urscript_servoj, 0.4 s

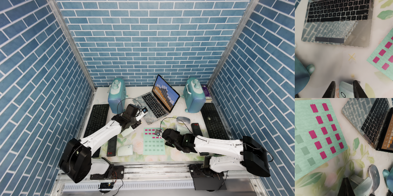R joints 63 73 38 -24 29 -17, 207 -82 98, 65 18 -74, 74 -37 56, 0. L joints -32 77 51 -27 -5 26, 306 127 136, 55 -25 -80, -74 -59 -33, 26. Camera -129 64 884, 64 -1 -77, -2 -100 0
servoj([1.1047, 1.2730, 0.6664, -0.4210, 0.5112, -0.3006]) # right
rq_move(255) # right
servoj([-0.5646, 1.3438, 0.8919, -0.4715, -0.0821, 0.4528]) # left
rq_move(185) # left

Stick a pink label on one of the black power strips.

servoj([1.2202, 1.6075, 0.9482, -0.6505, 0.4494, -0.3129]) # right
rq_move(253) # right
servoj([-0.6854, 1.6181, 1.1965, -0.8069, -0.0369, 0.5898]) # left
rq_move(187) # left
